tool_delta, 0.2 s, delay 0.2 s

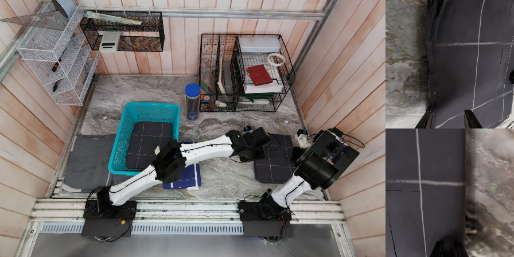R 464 889 400, -12 97 22, 99 13 -4, 9. L 290 864 405, 53 83 18, 84 -54 -3, 29. Camera 909, 1 85 53, 100 -1 0

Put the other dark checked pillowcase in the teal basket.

R495499507500498501491 L495485521500499500499
